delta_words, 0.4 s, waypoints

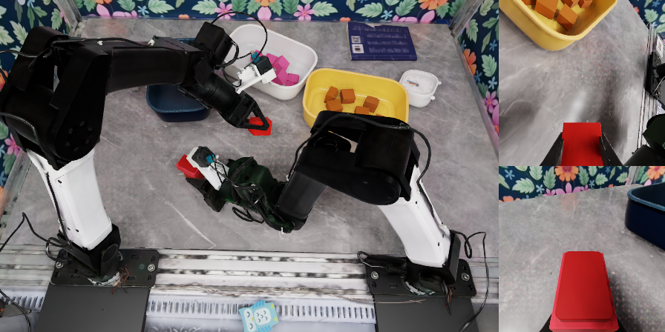R -122 675 344, -82 32 47, 50 0 87, 32. L 23 596 431, 75 65 -15, 32 -54 -78, 31. Camera 693, 0 88 48, 100 0 0

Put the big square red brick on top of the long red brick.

R right 0 close 7 L left 37 up 4 tipnear 21 ccw 21 tipleft 10 close 12
